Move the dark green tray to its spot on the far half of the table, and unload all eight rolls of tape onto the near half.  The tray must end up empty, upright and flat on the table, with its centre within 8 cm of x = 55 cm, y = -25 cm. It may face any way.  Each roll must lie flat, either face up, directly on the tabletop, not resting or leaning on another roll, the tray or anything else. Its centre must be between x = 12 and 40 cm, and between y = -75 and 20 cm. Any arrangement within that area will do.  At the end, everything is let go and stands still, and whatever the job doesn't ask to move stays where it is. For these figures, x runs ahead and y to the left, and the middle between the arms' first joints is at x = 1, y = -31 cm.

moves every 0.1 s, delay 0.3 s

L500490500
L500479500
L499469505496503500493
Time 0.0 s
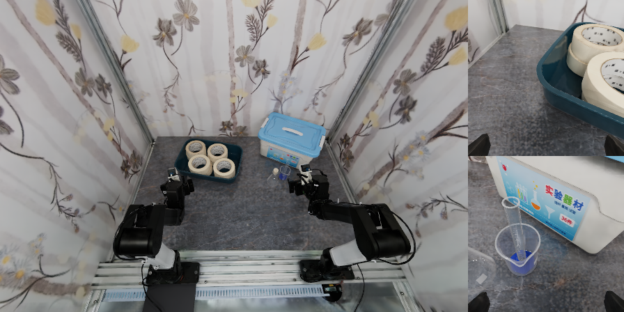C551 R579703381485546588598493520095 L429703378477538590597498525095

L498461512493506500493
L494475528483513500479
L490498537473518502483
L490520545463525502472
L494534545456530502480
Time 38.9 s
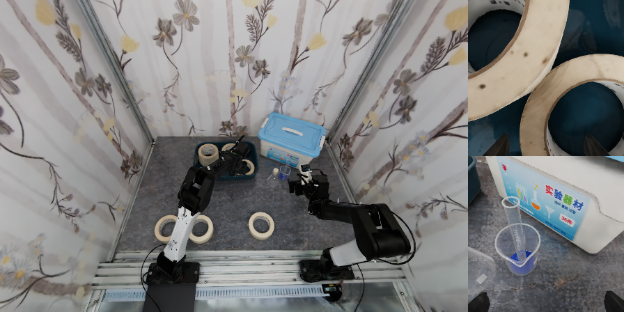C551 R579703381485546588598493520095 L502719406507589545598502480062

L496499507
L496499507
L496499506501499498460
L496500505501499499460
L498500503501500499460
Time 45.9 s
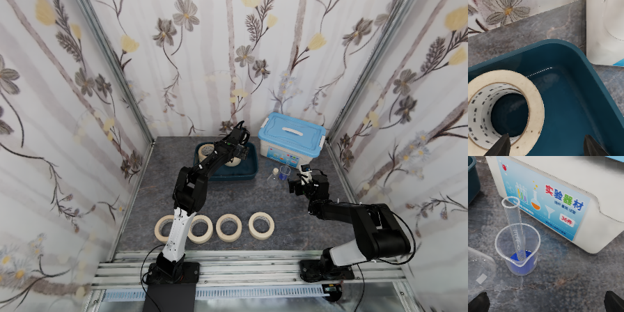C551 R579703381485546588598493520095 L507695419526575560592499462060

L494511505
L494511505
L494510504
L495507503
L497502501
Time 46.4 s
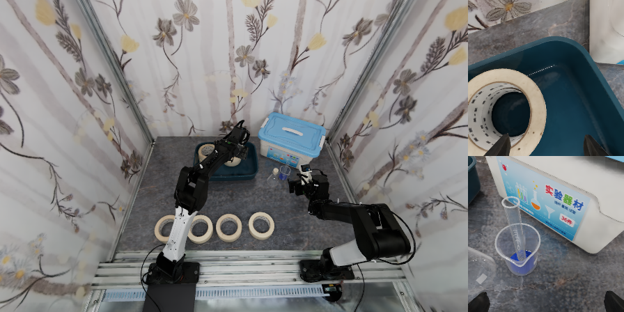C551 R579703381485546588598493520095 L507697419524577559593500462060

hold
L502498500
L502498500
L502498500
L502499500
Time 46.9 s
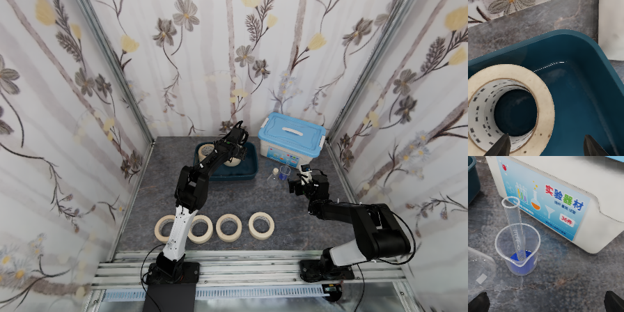C551 R579703381485546588598493520095 L505699420523579558593500463060

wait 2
L502507504
L503513508
L505524514
L506533518
L505530517
L503522515
L501508511
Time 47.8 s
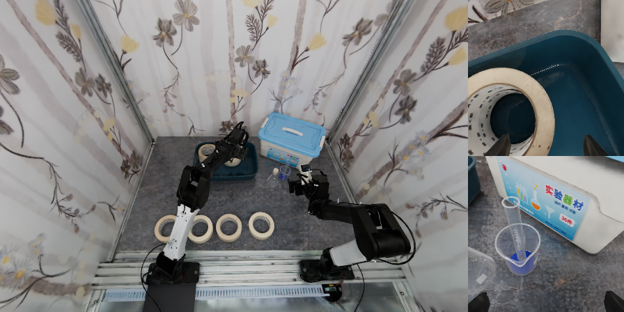C551 R579703381485546588598493520095 L506703422523579557593500463060

L500502506
L500501504
L500501503
L500501503
L500501503500500499460
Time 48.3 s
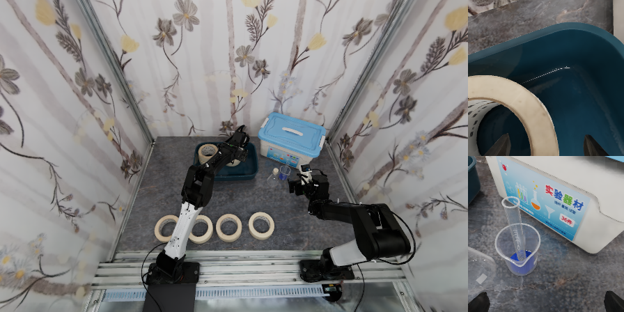C551 R579703381485546588598493520095 L507710426522579557593501464060

L499501503500500499460
L500502501500500499460
L501505498499500500477
L500504498499500500477
L500504498499500500477
L500495496
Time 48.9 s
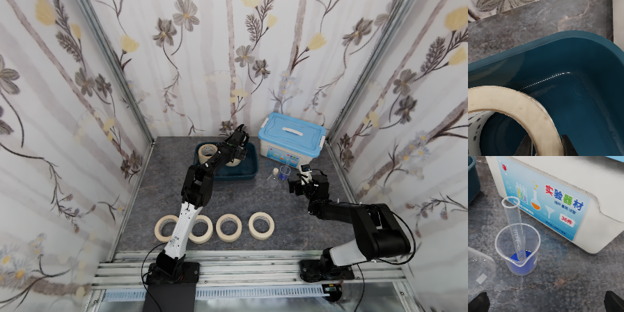C551 R579703381485546588598493520095 L507709427523578558593500464023

L499485494
L496469478
L492452461
L489441438
L487428430
L493420427507500497490
L495421427509500496490
L491435426509499496490
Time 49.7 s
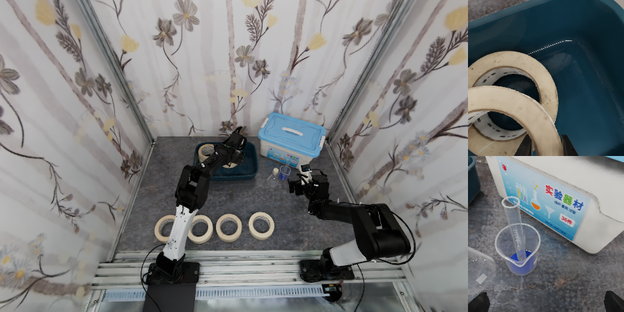C551 R579703381485546588598493520095 L502707414520583552593500464023

L488449425508498497490
L486474427506497498490
L487491431506496498490
L489519448506496497490
L491539464507496497490
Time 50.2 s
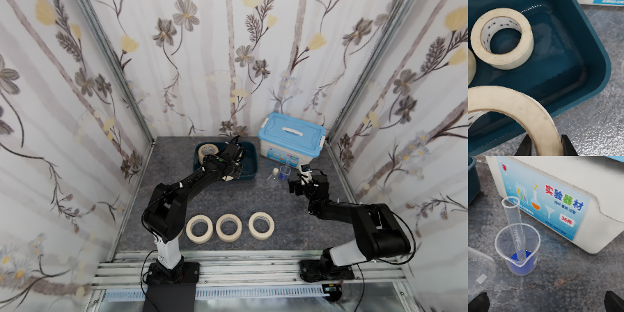C551 R579703381485546588598493520095 L499689382523582553592500460023

L496545484508495496490
L501540495510496495490
L508523507512496493490
L510515512512497493490
L510506514511497494490
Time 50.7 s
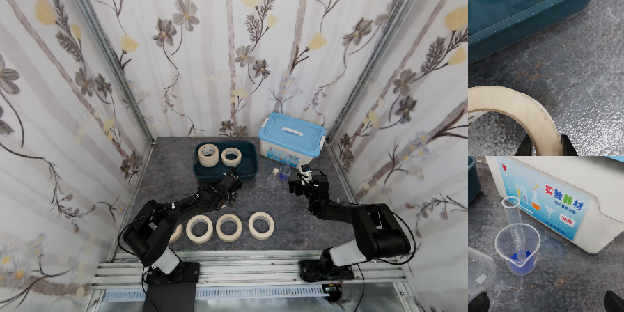C551 R579703381485546588598493520095 L493709358520585549592502460023

L509500513510497494490
L508497511508498495490
L505499507506498497490
L502501504504498498523
L501503502503498499523
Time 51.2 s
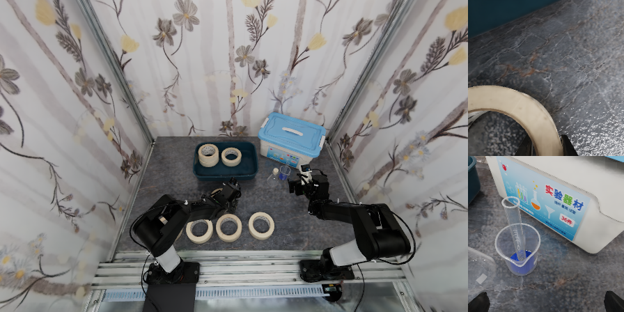C551 R579703381485546588598493520095 L494720359522581554592500462023

L500503500502499500520
hold
L500496499
L499497498
L499497498
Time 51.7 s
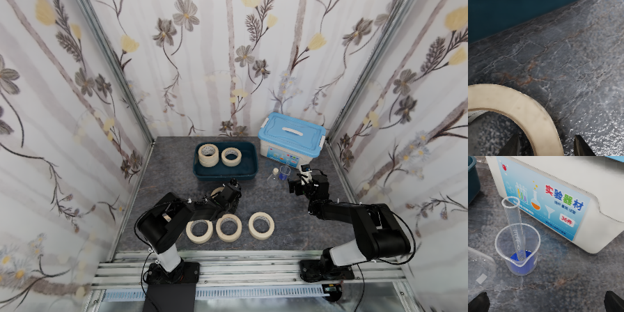C551 R579703381485546588598493520095 L495722361523579557593500462044

L499497498
L499497499
L499497499
L499497499
L500497499
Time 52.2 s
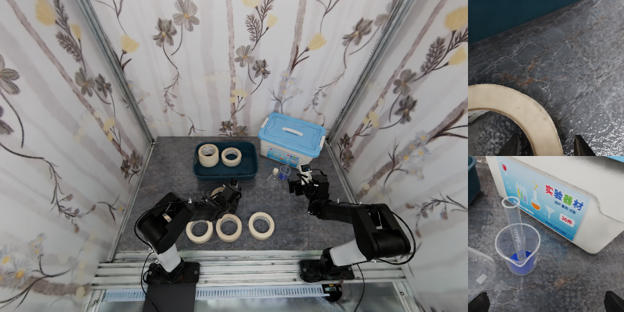C551 R579703381485546588598493520095 L495722360523578558593501462045

L500497499
L500498499
hold
hold
hold
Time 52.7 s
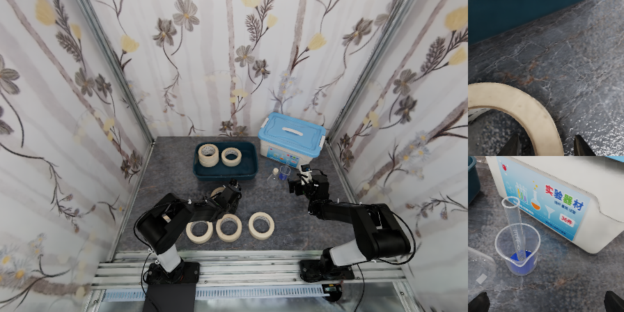C551 R579703381485546588598493520095 L495721360523578558593501463045

hold
L500490501
L500480501
L501458502
L503439505499500499500
L498436519498499500505
L489446530495499501505
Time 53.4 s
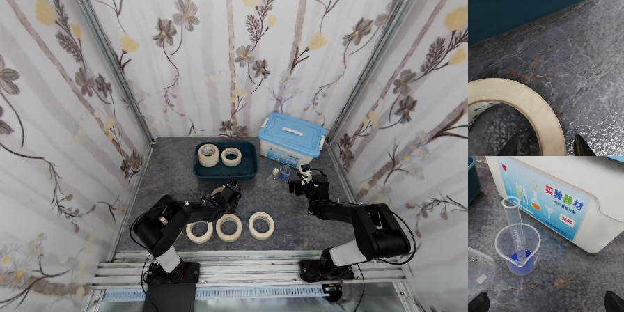C551 R579703381485546588598493520095 L494719359522579558593501463045

L475475547490499505508
L465497559488500507506
L466514567486502508508
L469519568486504507505
L473514570488505505505
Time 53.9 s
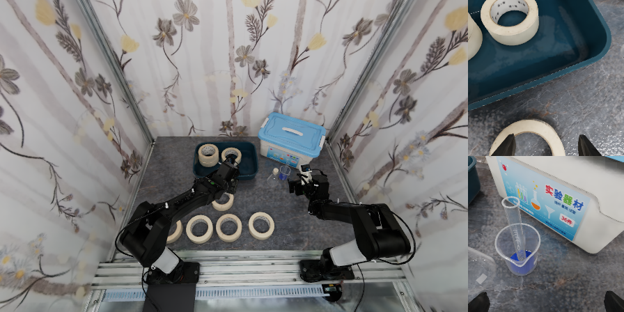C551 R579703381485546588598493520095 L492693373522576561595498468053

L473510572490506503500
L475510564491506502500
L476513556491505502500
L483516536491505502500
L488517524492505502500
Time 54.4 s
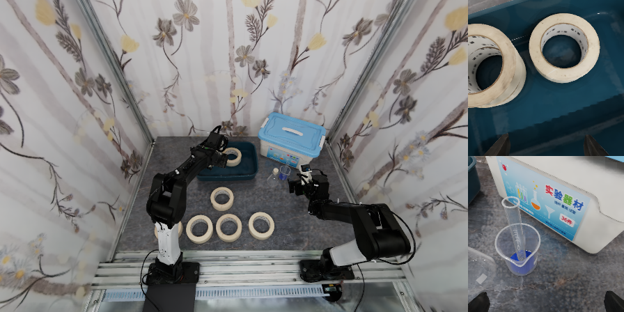C551 R579703381485546588598493520095 L478694406515584553596500471061

L493517508493505501500
L497515502494504501500
L497515500495503500500
L498513502497503500500
L498513504498502500500
